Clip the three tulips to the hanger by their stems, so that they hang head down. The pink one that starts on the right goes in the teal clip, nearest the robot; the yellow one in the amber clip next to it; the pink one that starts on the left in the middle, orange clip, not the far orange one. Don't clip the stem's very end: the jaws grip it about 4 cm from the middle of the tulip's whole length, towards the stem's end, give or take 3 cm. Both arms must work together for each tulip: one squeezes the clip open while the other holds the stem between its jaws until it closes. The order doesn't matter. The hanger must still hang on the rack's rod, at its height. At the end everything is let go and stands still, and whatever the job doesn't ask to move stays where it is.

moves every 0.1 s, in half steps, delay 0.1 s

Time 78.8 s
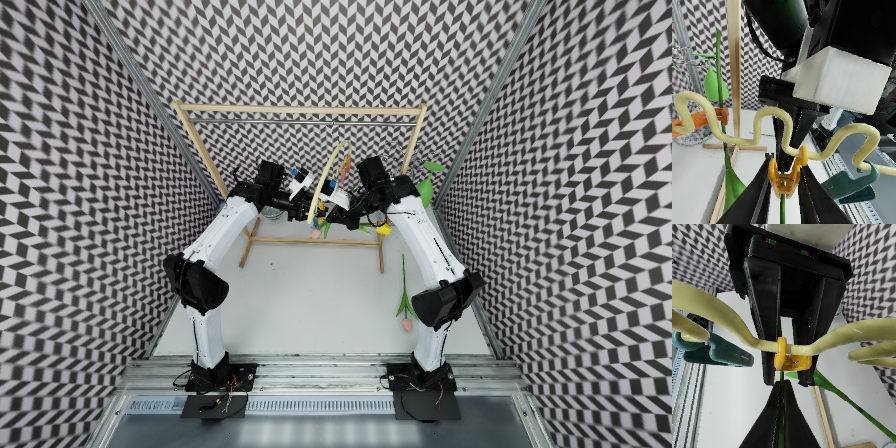C551 R490621346423563512515500599004 L490613347596517479485471405032

L498502501494500500508
R502496499 L498498501510500496518
R502494499 L498500501523500496514
R500494500 L492498497523500496510
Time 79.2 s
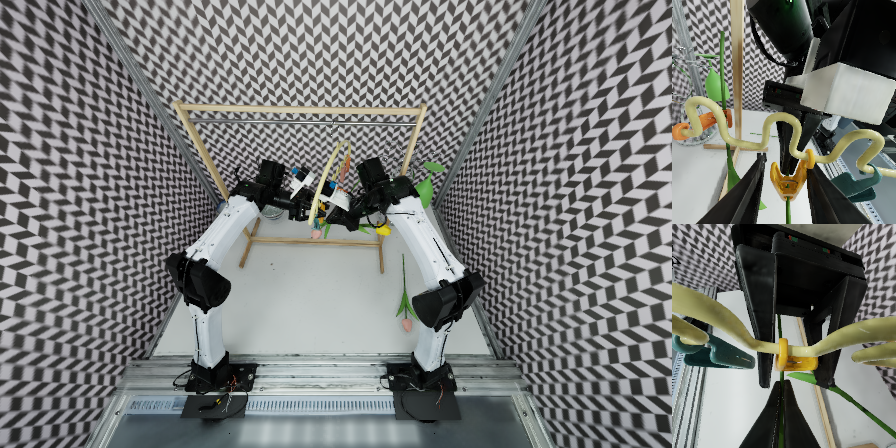C551 R490621346424563512515500599004 L491613348597516480484473405051

R501494502 L486488491521500497500
R501496502 L480486486517498498508
R501496502 L477482483514498498507
R500496503 L474480480513498499500
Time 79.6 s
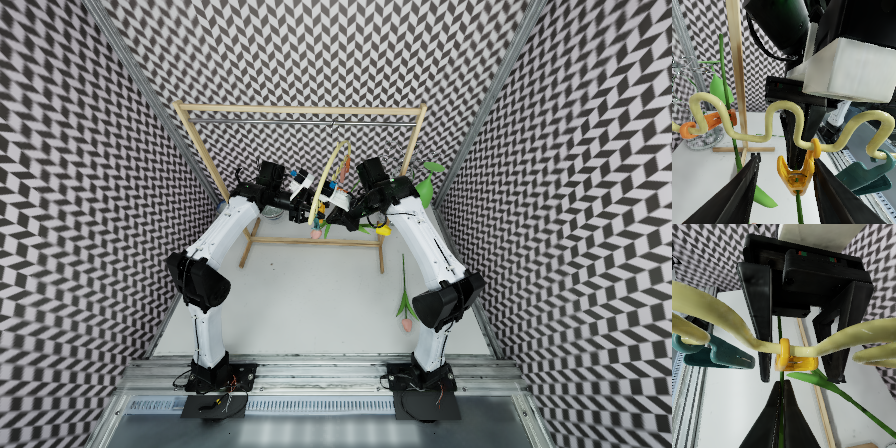C551 R490621346424563512515499599004 L489614349597517481484483403060

L475478477513500499500
L480482477510500499500
L480480477509500498500
L480476475509500498500
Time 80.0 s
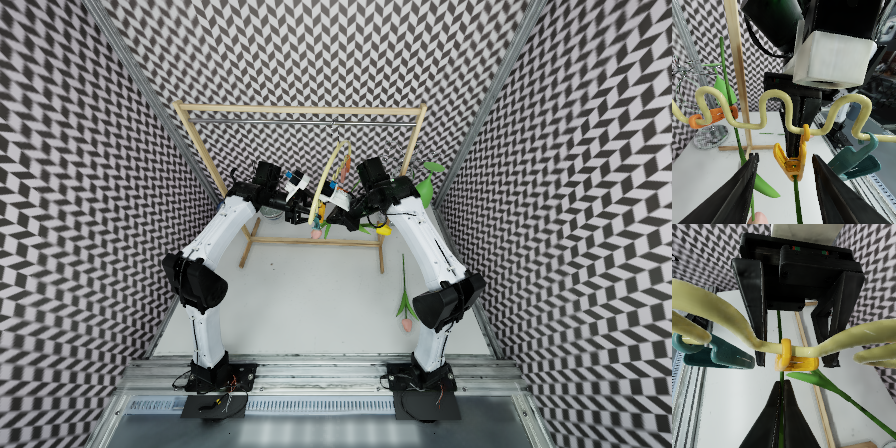C551 R490621346424564512515499599004 L487614349597517482484487402060

L483476475506500498500
L486480478
L492484478
L493486480
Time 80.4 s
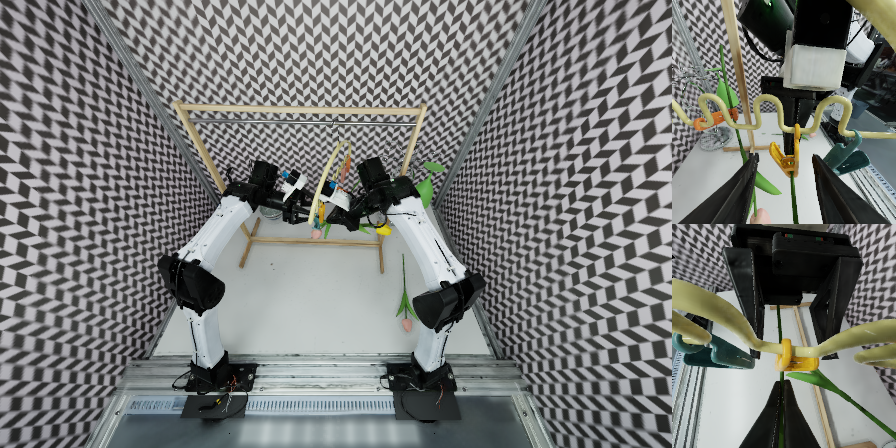C551 R490621346424563513515499599004 L486613348597517483485490402060

L493486480
L493484480
L494484484
L495488488
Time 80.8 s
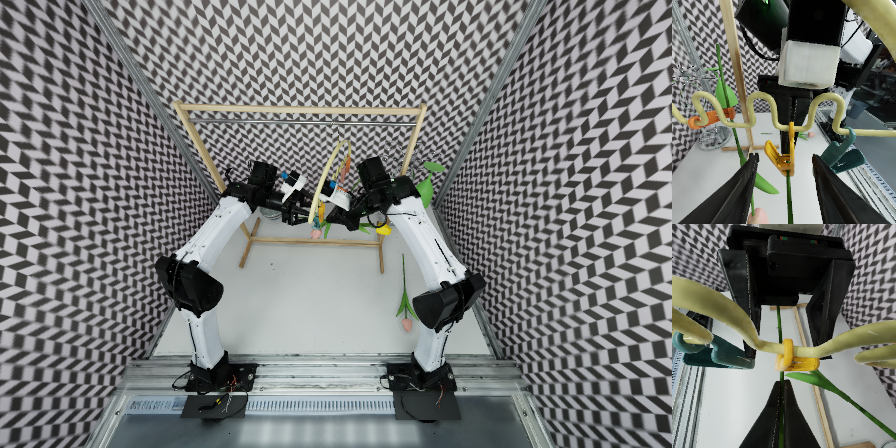C551 R490620346424563513515498599004 L485612346597517483484490402060

L498496494
hold
L501506502
L501504502
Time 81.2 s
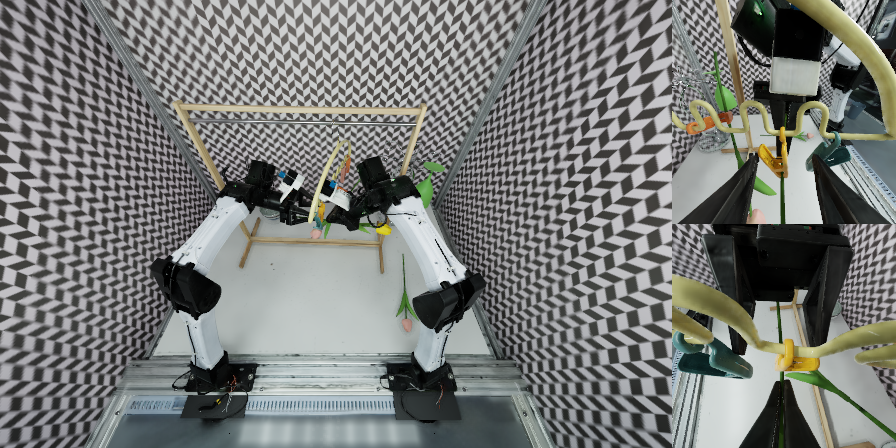C551 R490620346424563513515498599004 L485611346597517483484490402060

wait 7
R500502500500500500514
R500502500500500500508
R500502500500500500505
R503506497
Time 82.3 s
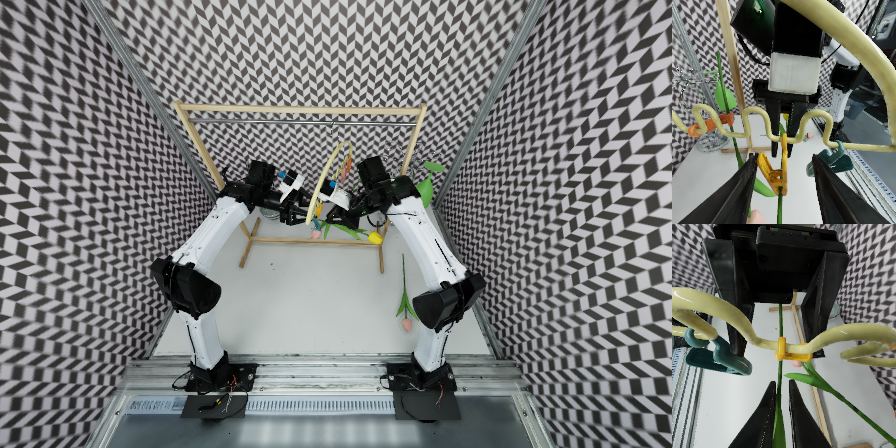C551 R490619347423562514515497599011 L485611346597517483484490402060

R503506495
R503506495
R503506495
R503506495496500498511
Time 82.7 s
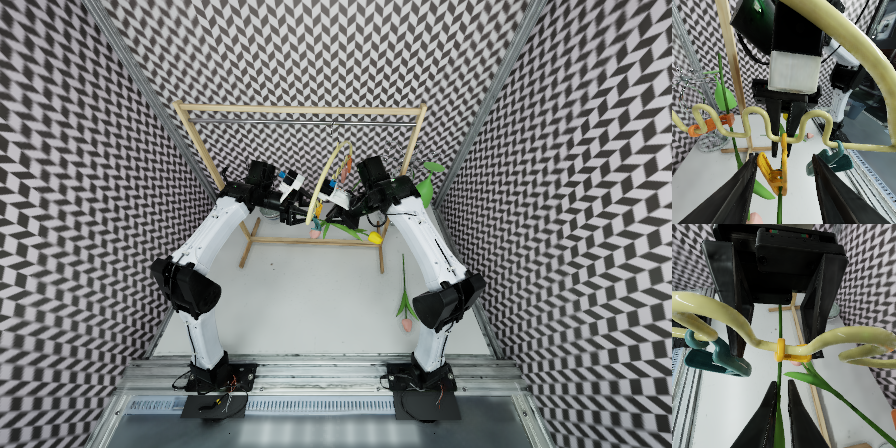C551 R490619347423562514515497599011 L485611346597517483484490402060

R502506496496500498511
R502506496496500498506
R503506497
R502504499
